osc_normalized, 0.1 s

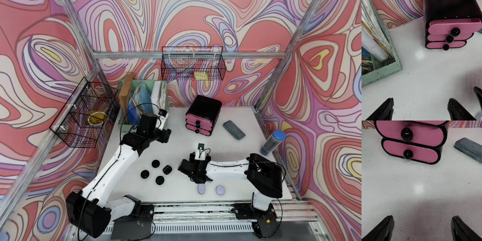R 273 -51 94, 85 -21 -48, -21 -98 6, 66. L 332 149 262, 69 -34 -64, -46 -89 -2, 63. Camera -127 67 881, 64 -1 -77, -1 -100 0

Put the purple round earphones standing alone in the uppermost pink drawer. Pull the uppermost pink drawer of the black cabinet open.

[-0.061, -0.025, -0.008, 0.002, 0.026, 0.012, -0.54, 0.030, -0.051, -0.034, -0.018, -0.030, 0.010, -0.22]
